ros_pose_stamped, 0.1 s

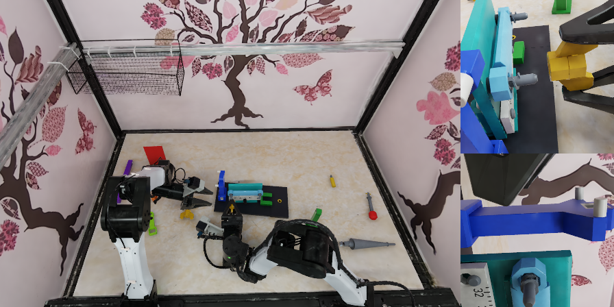R 296 52 93, 100 -2 1, -1 -3 100, 49. L 338 134 86, -7 -94 -34, -99 11 -11, 35. Camera -126 64 894, 64 -1 -77, -3 -100 0
right_pose: {position: {x: 0.2964, y: 0.0517, z: 0.0926}, orientation: {x: 0.511, y: 0.485, z: 0.503, w: 0.501}}
right_gripper: {position: 0.0492}
left_pose: {position: {x: 0.3381, y: 0.1335, z: 0.0862}, orientation: {x: 0.520, y: -0.631, z: 0.418, w: 0.397}}
left_gripper: {position: 0.0348}

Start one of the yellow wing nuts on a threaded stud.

right_pose: {position: {x: 0.2977, y: 0.0522, z: 0.0869}, orientation: {x: 0.509, y: 0.489, z: 0.506, w: 0.495}}
right_gripper: {position: 0.0071}
left_gripper: {position: 0.0345}
